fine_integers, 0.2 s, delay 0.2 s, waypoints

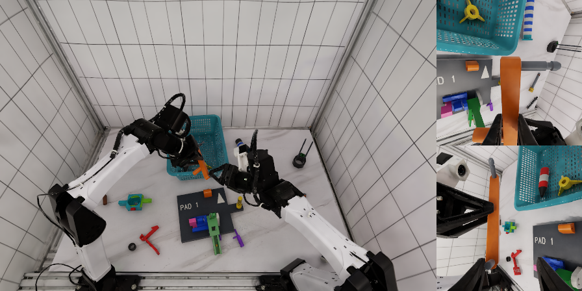R 281 -62 253, 46 76 -46, 16 -58 -80, 57. L 342 6 264, 21 -54 -81, 28 -76 58, 15. Camera -123 -60 886, 65 0 -76, 0 -100 0
28141,-6168,25310,-21000,1040,-6150,5686,34185,572,26397,24887,4481,1527,1513

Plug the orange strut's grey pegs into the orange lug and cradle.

27678,-5445,26911,-20405,709,-6313,5748,34337,532,26298,24940,4608,1500,0
